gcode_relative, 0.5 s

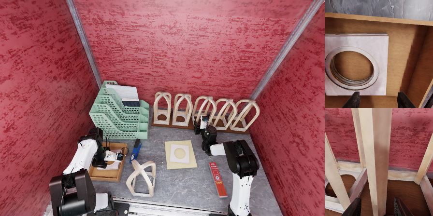R 553 -179 97, 96 23 -16, 24 -97 0, 39. L 206 382 82, 0 0 -100, -99 -11 0, 45. Camera -78 53 872, 69 4 -72, 9 -100 3

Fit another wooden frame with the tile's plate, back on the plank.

T1 G91 G1 X12.9 Y3.0 Z-2.4 A0.0 B0.0 C0.0 S39.1
T2 G91 G1 X0.0 Y0.0 Z0.0 A0.0 B0.0 C0.0 S44.9
